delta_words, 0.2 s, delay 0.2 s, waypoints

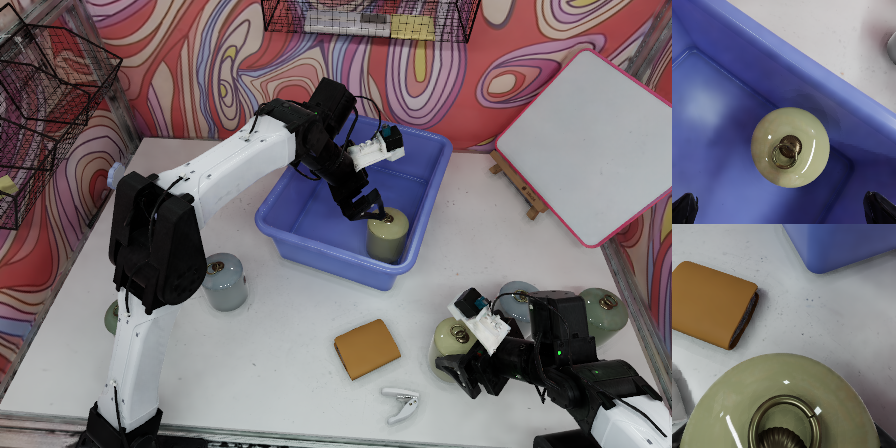R 202 665 295, -54 69 49, 68 1 73, 80. L 64 567 542, 61 78 14, 26 -3 -96, 93. Camera 736, 0 77 64, 100 0 0

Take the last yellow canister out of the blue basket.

R left 4 down 2 away 6 tipaway 3 ccw 1 tipleft 2 close 14 L right 18 down 6 near 4 tipaway 1 cw 4 tipright 2 open 1
